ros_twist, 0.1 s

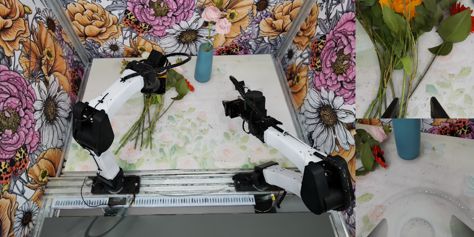R 330 -209 149, 82 24 -52, 28 -96 0, 72. L 382 124 171, 39 -6 -92, -8 -100 4, 37. Camera -160 22 888, 48 1 -88, -1 -100 -2

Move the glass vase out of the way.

right_twist: {linear: {x: 0.001, y: 0.002, z: -0.014}, angular: {x: 0.00, y: 0.00, z: 0.00}}
right_gripper: {position: 0.050}
left_twist: {linear: {x: -0.008, y: 0.010, z: -0.005}, angular: {x: 0.04, y: 0.06, z: 0.04}}
left_gripper: {position: 0.038}
